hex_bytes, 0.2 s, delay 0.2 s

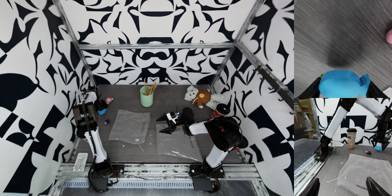R 75 717 352, -97 0 -25, -25 0 97, 70. L -370 857 552, -2 99 10, 77 -5 63, 65. Camera 895, 0 78 62, 100 0 0

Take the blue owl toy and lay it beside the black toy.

80080080080080080033A7F380180C80F7EC80459C
